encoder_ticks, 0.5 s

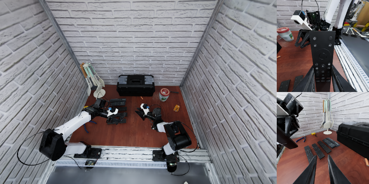R joints 19 89 24 60 -46 1, 308 -76 172, 43 90 -8, 90 -44 -8, 28. L joints -21 77 53 -33 63 52, 212 56 211, -11 -92 -38, -99 11 3, 40. Camera -112 -102 932, 63 2 -77, 3 -100 -1
2269,3057,2316,2728,1524,2059,28,1814,2922,2646,1673,2765,2642,40

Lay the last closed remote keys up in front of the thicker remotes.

2234,3163,2441,2595,1622,1993,28,1793,2933,2687,1543,2623,2691,30
